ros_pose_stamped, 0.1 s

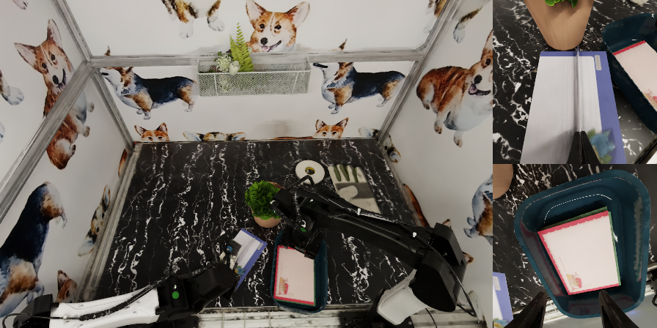R 180 -86 135, -1 3 -100, -45 -89 -2, 54. L 146 101 105, 61 -45 -65, -59 -81 2, 2. Camera -121 66 894, 64 -1 -77, -2 -100 -1
right_pose: {position: {x: 0.1798, y: -0.0858, z: 0.1347}, orientation: {x: -0.973, y: 0.231, z: 0.009, w: 0.012}}
right_gripper: {position: 0.0537}
left_pose: {position: {x: 0.1461, y: 0.1013, z: 0.1050}, orientation: {x: 0.865, y: -0.277, z: 0.395, w: 0.136}}
left_gripper: {position: 0.0023}

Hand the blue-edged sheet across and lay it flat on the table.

right_pose: {position: {x: 0.1822, y: -0.1061, z: 0.1190}, orientation: {x: -0.996, y: 0.091, z: 0.004, w: -0.005}}
right_gripper: {position: 0.0535}
left_pose: {position: {x: 0.1898, y: 0.1675, z: 0.1030}, orientation: {x: 0.885, y: -0.201, z: 0.410, w: 0.093}}
left_gripper: {position: 0.0000}
